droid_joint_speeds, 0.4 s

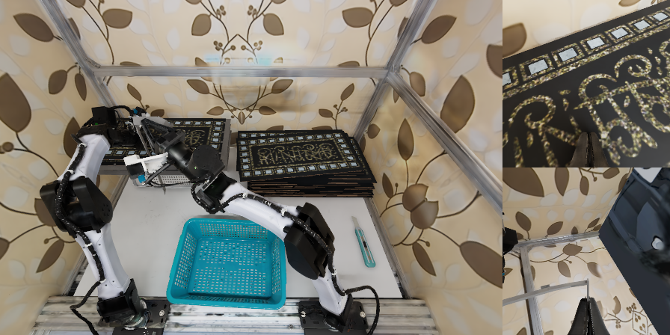R joints 56 120 106 44 -1 -91, 343 200 478, 48 72 50, -29 -41 86, 1. L joints 15 127 123 -45 32 30, 574 359 222, 68 -38 -63, -49 -87 0, 0. Camera -56 -58 798, 64 1 -77, 1 -100 -1

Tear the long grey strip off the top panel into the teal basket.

[0.05, -1.29, -0.73, -1.39, -0.05, -0.02, 1.00, 0.00, 0.00, 0.00, 0.00, 0.00, 0.00, 1.00]
